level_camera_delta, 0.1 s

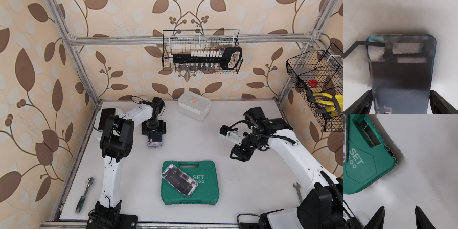R 235 726 415, -32 93 17, 58 5 81, 44. L -124 869 626, -2 99 15, 100 1 4, 77. Camera 893, -3 75 66, 100 4 0

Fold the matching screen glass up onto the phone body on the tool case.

R430475522506528537483 L514405498514498484478
